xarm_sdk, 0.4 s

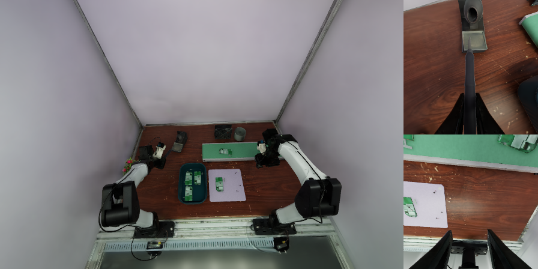R 275 -292 148, 4 1 -100, 8 -100 -1, 55. L 368 301 88, 59 -21 -78, -35 -94 -2, 16. Camera -106 35 898, 64 1 -77, -2 -100 -3
right.set_servo_cartesian([275.2, -291.6, 147.6, -179.4, -2.4, 4.8])
right.set_gripper_position(542)
left.set_servo_cartesian([367.8, 301.5, 88.3, -178.9, -38.8, -20.9])
left.set_gripper_position(159)

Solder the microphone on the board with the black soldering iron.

right.set_servo_cartesian([274.9, -291.6, 147.3, -179.4, -2.5, 4.8])
right.set_gripper_position(555)
left.set_servo_cartesian([385.0, 292.2, 102.2, -178.1, -44.0, -23.1])
left.set_gripper_position(0)
